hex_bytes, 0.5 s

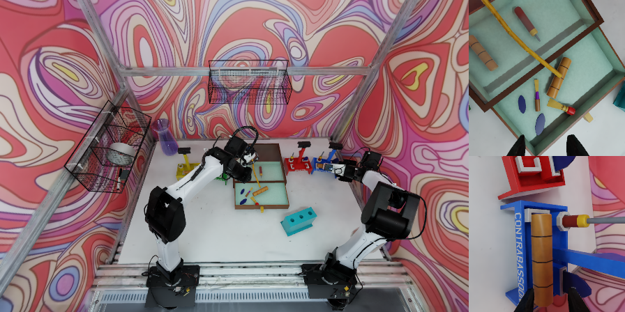R 497 779 571, -19 66 73, 18 -71 69, 28. L 43 709 469, 41 88 24, 79 -21 -58, 32. Camera 885, -1 77 64, 100 1 0

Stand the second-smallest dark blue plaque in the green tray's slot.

8017F6802808801805B216F5844A5A90F47A9BFA5A
